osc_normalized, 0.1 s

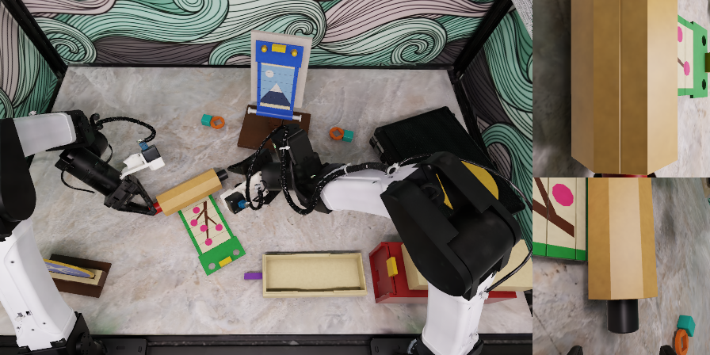R 358 53 56, 27 79 -55, 57 33 75, 43. L 294 240 30, -31 -69 -65, -63 -36 68, 24. Camera 11 -5 708, 47 -1 -88, 0 -100 1

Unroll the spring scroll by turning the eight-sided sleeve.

[0.000, 0.000, 0.000, 0.000, 0.000, 0.000, 0.08, 0.000, 0.000, 0.000, 0.004, 0.000, -0.003, 1.00]
